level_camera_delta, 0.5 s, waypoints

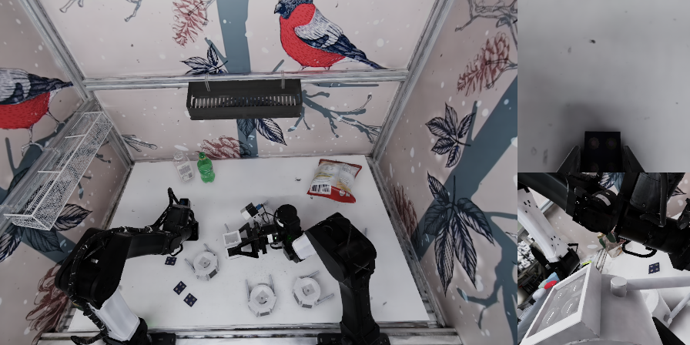R -96 751 352, -97 1 -26, -21 59 78, 78. L -289 881 486, 1 78 63, 100 0 -2, 34. Camera 895, -2 76 65, 100 3 0

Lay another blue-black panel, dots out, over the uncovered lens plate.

R500500500500500500488 L505471491498507501489
